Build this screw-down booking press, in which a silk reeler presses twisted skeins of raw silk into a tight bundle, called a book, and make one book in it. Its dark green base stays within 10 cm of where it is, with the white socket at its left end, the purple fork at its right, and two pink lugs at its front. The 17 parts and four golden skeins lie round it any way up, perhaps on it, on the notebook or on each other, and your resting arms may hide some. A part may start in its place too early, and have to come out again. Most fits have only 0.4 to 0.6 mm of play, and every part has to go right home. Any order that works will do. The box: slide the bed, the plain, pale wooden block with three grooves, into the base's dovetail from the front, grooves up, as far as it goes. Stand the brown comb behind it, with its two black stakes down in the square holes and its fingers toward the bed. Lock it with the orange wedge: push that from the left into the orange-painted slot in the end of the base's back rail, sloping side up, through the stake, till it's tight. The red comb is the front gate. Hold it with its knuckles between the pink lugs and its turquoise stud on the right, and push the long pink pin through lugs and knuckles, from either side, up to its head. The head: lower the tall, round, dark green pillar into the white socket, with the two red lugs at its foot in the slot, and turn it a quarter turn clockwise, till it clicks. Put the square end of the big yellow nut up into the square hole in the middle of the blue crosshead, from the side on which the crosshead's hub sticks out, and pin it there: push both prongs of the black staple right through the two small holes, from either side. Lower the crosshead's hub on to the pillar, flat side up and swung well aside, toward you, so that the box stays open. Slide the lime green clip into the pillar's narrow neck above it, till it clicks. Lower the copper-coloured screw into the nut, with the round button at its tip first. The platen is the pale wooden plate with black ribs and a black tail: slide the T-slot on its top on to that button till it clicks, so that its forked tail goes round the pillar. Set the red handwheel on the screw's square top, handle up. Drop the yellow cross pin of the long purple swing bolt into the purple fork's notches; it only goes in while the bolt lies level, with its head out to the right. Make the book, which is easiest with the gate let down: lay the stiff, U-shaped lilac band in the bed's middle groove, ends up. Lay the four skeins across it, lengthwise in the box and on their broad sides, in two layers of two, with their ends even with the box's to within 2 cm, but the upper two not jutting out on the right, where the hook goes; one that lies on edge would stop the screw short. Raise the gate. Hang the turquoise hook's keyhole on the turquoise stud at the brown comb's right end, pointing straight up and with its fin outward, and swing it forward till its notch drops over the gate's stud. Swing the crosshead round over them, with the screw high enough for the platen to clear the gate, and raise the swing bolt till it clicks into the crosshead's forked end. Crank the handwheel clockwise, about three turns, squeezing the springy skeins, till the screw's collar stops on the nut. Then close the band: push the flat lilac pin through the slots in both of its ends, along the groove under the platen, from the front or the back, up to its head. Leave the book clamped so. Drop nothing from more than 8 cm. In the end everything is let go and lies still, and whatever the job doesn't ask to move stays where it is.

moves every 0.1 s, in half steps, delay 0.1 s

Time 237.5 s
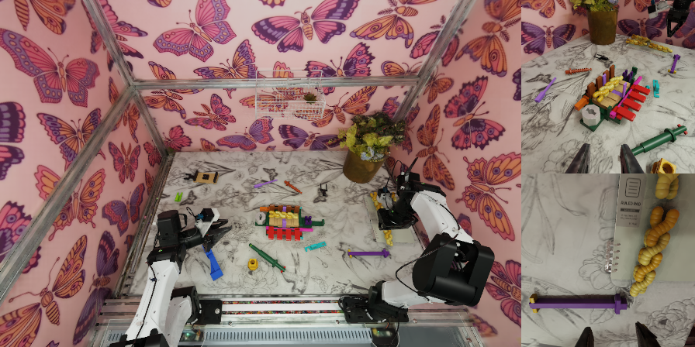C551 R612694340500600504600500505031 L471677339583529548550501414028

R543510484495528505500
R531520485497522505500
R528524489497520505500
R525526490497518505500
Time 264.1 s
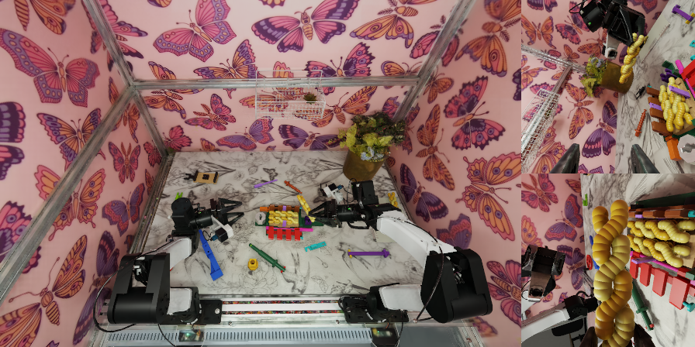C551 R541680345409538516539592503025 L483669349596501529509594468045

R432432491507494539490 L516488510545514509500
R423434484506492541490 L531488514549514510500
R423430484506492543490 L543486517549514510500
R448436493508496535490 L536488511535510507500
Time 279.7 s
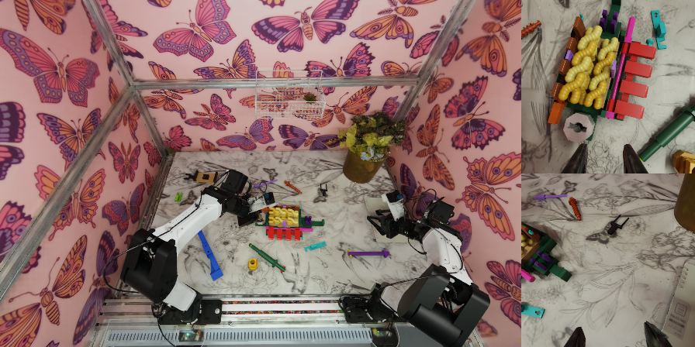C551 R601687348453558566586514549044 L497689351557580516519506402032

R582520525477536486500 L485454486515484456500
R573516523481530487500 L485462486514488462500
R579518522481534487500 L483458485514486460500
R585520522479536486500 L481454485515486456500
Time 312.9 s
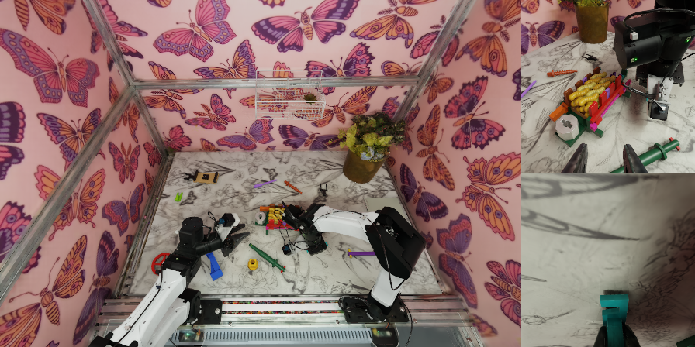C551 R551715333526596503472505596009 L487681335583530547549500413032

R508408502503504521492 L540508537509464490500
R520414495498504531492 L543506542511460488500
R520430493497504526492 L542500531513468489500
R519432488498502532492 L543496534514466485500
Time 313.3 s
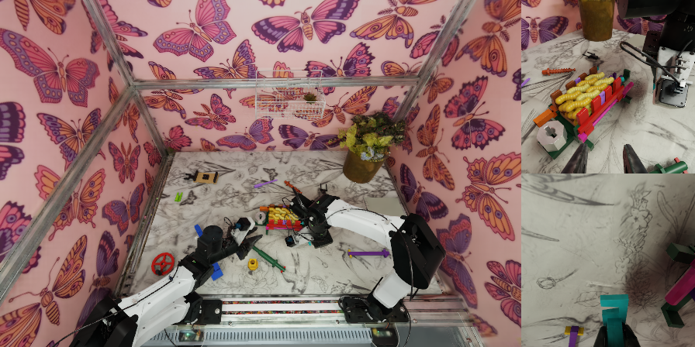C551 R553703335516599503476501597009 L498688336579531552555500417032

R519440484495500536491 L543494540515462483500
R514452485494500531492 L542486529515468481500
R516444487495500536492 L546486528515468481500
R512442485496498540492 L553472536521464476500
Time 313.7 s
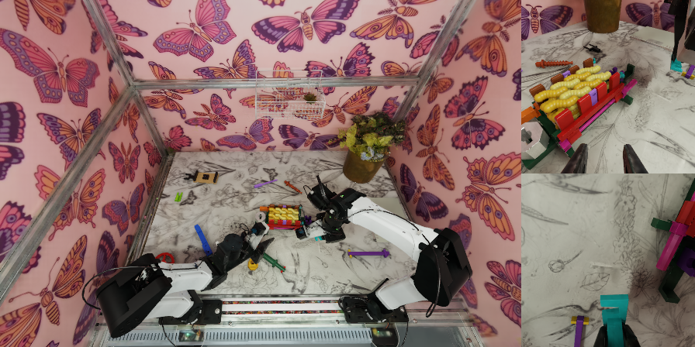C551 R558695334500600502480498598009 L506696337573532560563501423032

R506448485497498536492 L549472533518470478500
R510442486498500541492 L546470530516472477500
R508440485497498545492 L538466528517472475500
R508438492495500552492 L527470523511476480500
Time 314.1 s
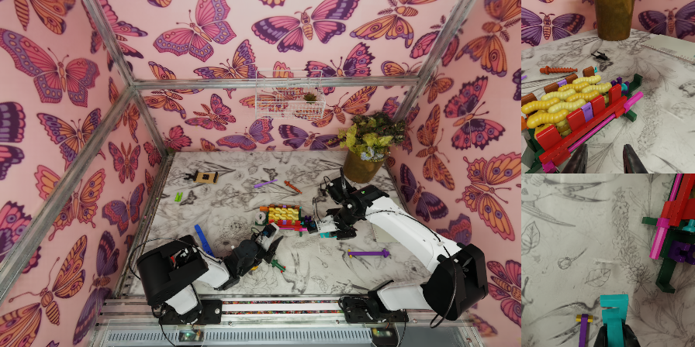C551 R561689333483599500483497599009 L515697340567526569571503430032

R508436500498500555491 L513476514508484485500
R498440510500498558491 L497472514505488487500
R489442520503498561491 L496478509505492489500
R481448534505498561491 L498484508502494490500
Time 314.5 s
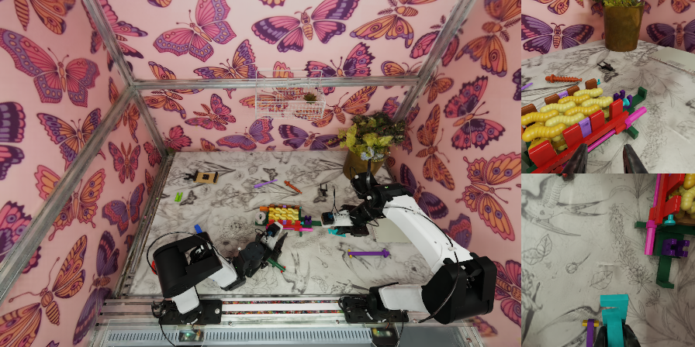C551 R566685334460592497490499599009 L518696341564521574575502434032

R478460544503498563491 L499486504502496492500
R473472557503498563491 L499492504
R472480567505500561491
R469484581509504562491
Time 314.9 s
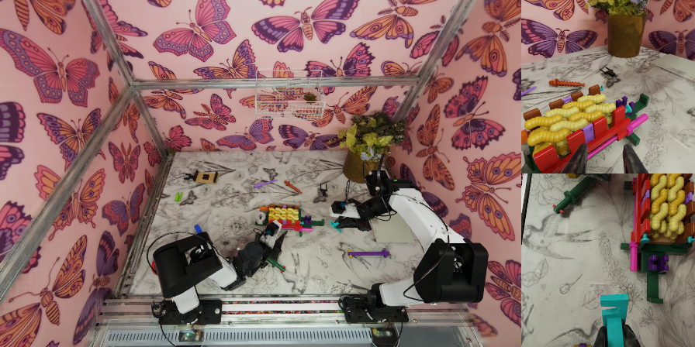C551 R566685340437578495494501600009 L517694342563518576577500436032

R471486590511506561491
R471488596511508561491
R472488600513508561491
R474488601513510561491
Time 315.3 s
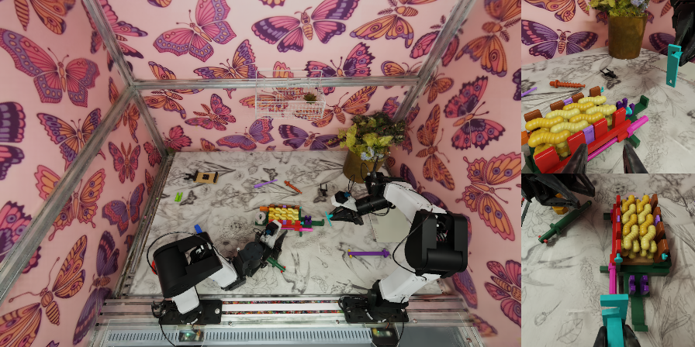C551 R563690350419558496498504600009 L517694342563517576577500436032

R476488601511510561491
R469490587511510552491
R463492573511508544491
R469484550512506532491
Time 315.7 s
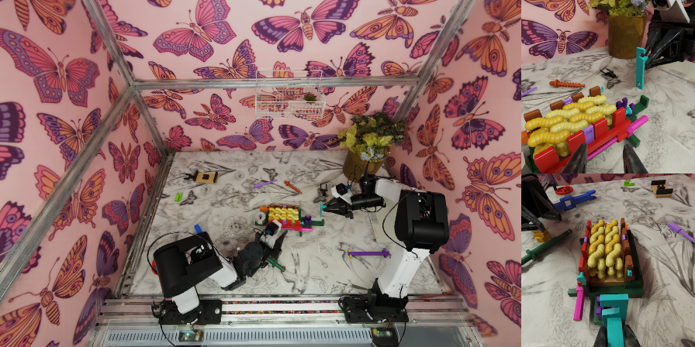C551 R560696363407537501502504600009 L517694342563517576577500436032

R462482534509504523491
R456486518504500516491
R453488513501500511491
R464482513502500509491
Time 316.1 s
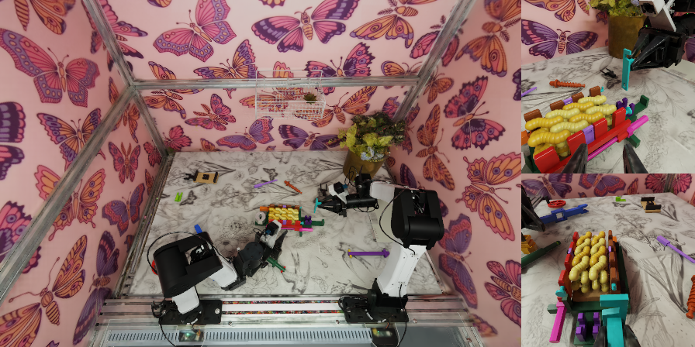C551 R555698367404529503504501600009 L517694342563517576577500436032

R471474515504502507491
R476468514506502508491
R475464510506500508491
R473462510506500508491
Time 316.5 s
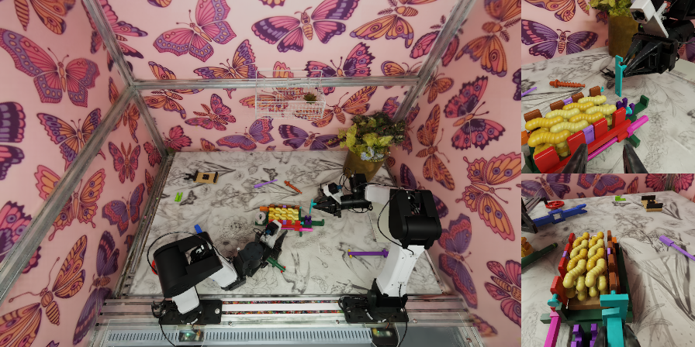C551 R552700367404529504504502600009 L517694342563517576577500436032

R473462510506500508491
R473462508506500508491
R480462507507498506491
R485462509509498506491
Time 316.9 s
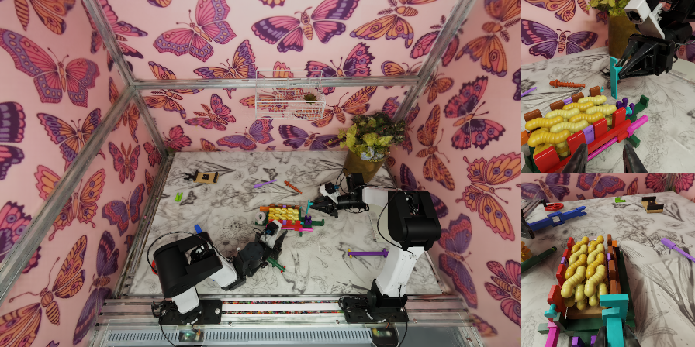C551 R549700368404528504505503600009 L517694342563517576577500436032

R490462508507498506491
R490464508509498506491
R490464506507498506491
R490464506509498506491
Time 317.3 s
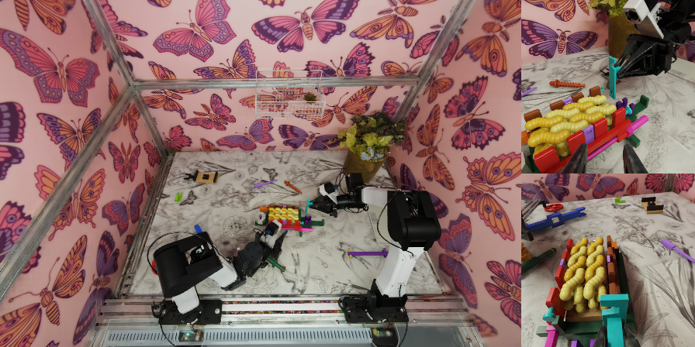C551 R548700368404528504505503600009 L517694342563517576577500436032

R493466504507498506491
R495472505507498504491
R497484505
R499494504
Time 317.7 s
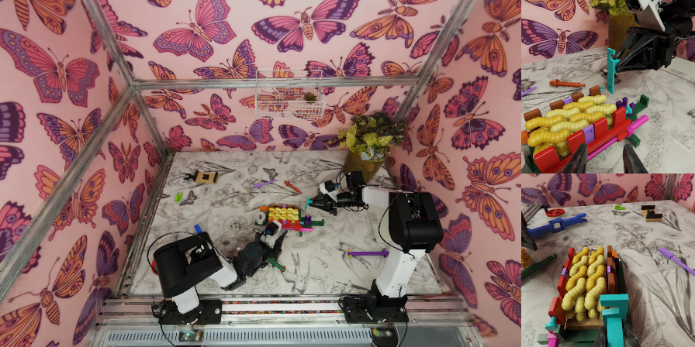C551 R547696368403526504504500600009 L517694342563517576577500436032

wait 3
R496498501
R490498499500502502491
R486496498
R486500497
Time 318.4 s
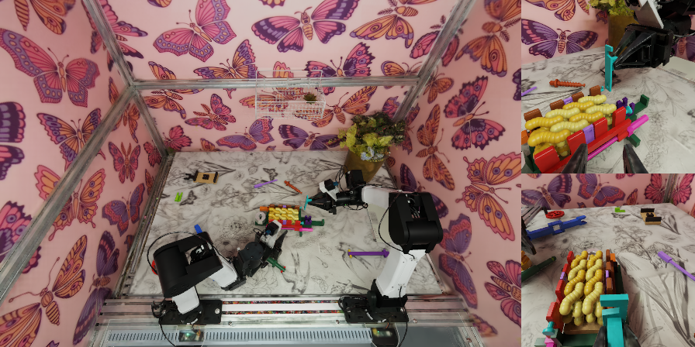C551 R546694369403525504504499600009 L517694342563518576577500436032

R486504497
R493510496
R497512495
R500512494
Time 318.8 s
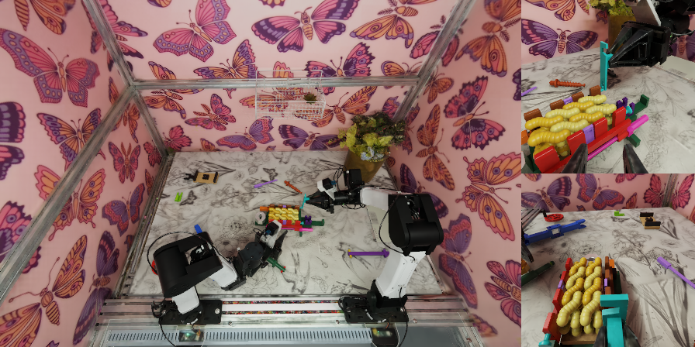C551 R544693369403524504504498600009 L517694342563518576577500436032

R502512492
R502512492
R501514490
R502512492
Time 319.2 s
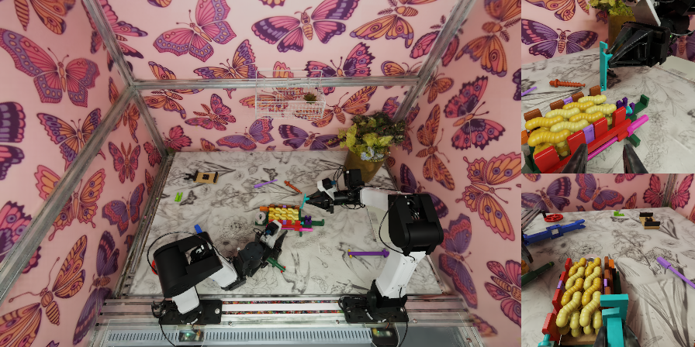C551 R544694369403524505504499600009 L517694342563518576577500436032

R501506496
hold
hold
hold
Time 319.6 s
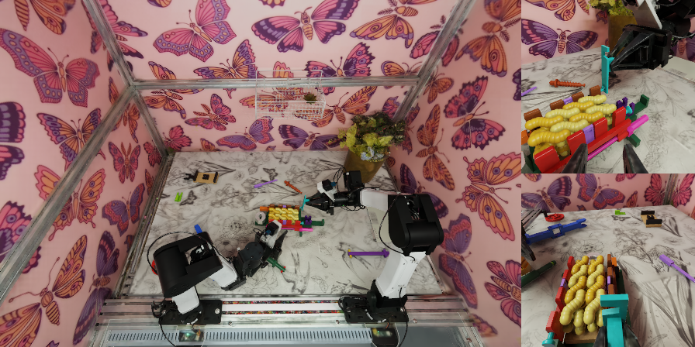C551 R544694368403524504505500600009 L517694342563518576577500436032

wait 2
R498504501
R494504500
R492504500
R487504501
R485504500
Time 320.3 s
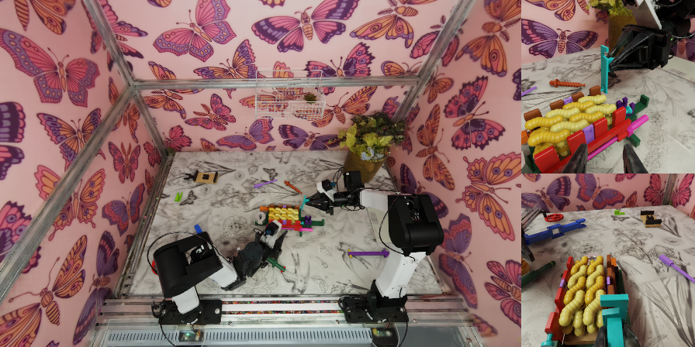C551 R544695368403524505505500600009 L517694342563518576577500436032

R481502501
R485500502
R491498502
hold
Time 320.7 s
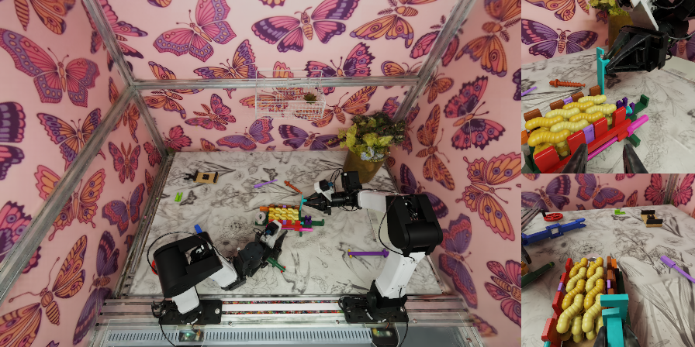C551 R542695369403525505505500600009 L517694342563518576577500436032

hold
R497500497510498501491
R498502493521496499491
R497502489535496499491
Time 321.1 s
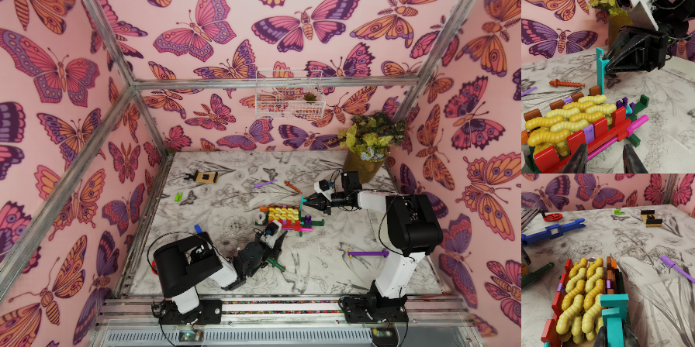C551 R542695368403524505505499600009 L517694342563518576577500436032

R498502485546496497491
R498504483552496497491
R496506483554494497491
R496508483556494498491
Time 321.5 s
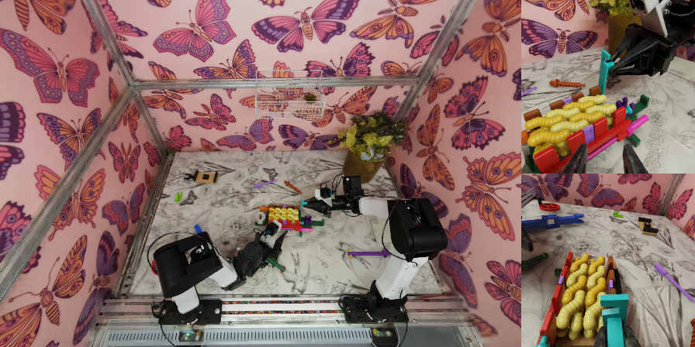C551 R542696366403524509504478598009 L517694342563518576577500436032

R496508483558494498491
R498510483559494496491
R498510485556494498491
R499508489542496498491
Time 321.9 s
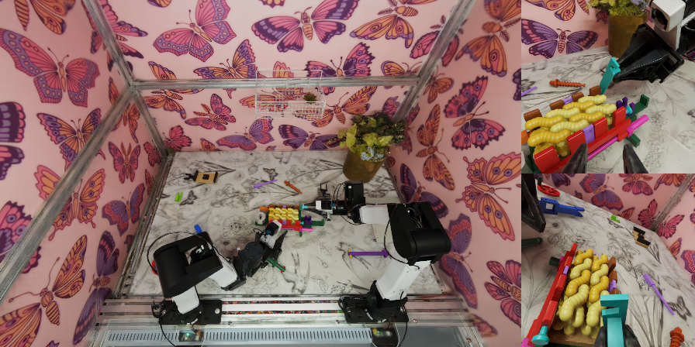C551 R542697364403522513501452588009 L517694342563518576577500436032

R498510491542496498491
R498510491544496499491
R498510493535498499491
R497508495531496500491
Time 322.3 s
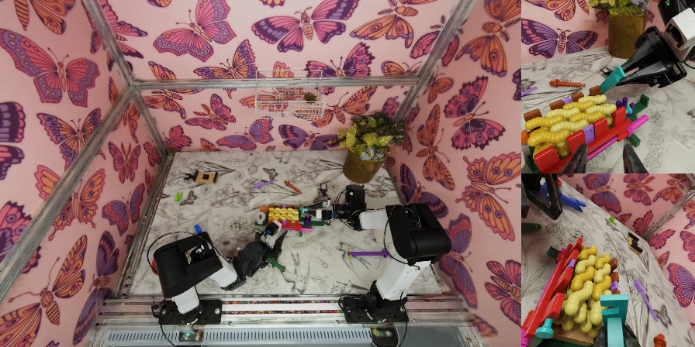C551 R542698362404520517500436577009 L517694342563518576577500436032

R499508496531496500491
R499508498525496500491
R499506498518496501491
R500504500512496501491
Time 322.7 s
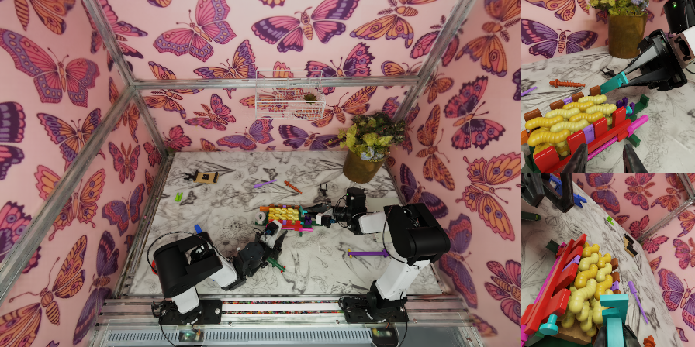C551 R542699362404520519499428570009 L517694342563518576577500436032

R500504500508496502491
R500504500508496502491
R500504500508496502491
R500504500506496501491
